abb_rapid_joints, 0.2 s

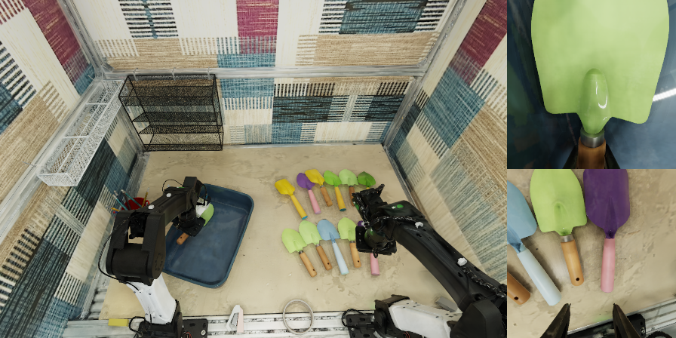R joints 15 67 53 -71 13 26, 194 -292 113, 11 -20 -97, -22 -96 17, 41. L joints -7 102 62 -47 -9 25, 316 296 20, 6 16 -99, -51 -85 -17, 22. Camera -116 64 876, 64 -1 -77, -3 -100 -1
T_ROB_R: MoveAbsJ [14.7,67.4,52.5,-70.6,12.7,25.9], vmax, fine, tool0;
T_ROB_R: g_MoveTo 40.9;
T_ROB_L: MoveAbsJ [-7.0,101.7,62.1,-47.0,-9.3,24.6], vmax, fine, tool0;
T_ROB_L: g_MoveTo 21.8;

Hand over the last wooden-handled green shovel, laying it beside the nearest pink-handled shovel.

T_ROB_R: MoveAbsJ [12.7,68.4,55.3,-69.8,2.2,23.4], vmax, fine, tool0;
T_ROB_R: g_MoveTo 47.4;
T_ROB_L: MoveAbsJ [-8.2,100.1,64.2,-50.7,-9.4,23.3], vmax, fine, tool0;
T_ROB_L: g_MoveTo 0.0;
